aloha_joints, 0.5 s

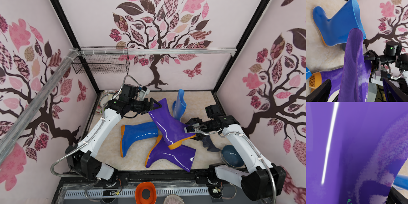R joints 8 67 59 -62 -39 -91, 221 -166 193, 18 65 -73, 92 15 36, 81. L joints -26 85 86 -42 44 -34, 300 38 322, 21 -86 -46, -32 -51 80, 85. Camera -123 60 882, 64 -1 -77, -2 -100 0
[-0.446, 1.484, 1.507, -0.739, 0.776, -0.599, 0.89, 0.140, 1.164, 1.028, -1.076, -0.673, -1.586, 0.85]

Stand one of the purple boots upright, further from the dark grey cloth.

[-0.443, 1.510, 1.513, -0.704, 0.750, -0.616, 0.89, 0.140, 1.164, 1.028, -1.076, -0.670, -1.586, 0.42]
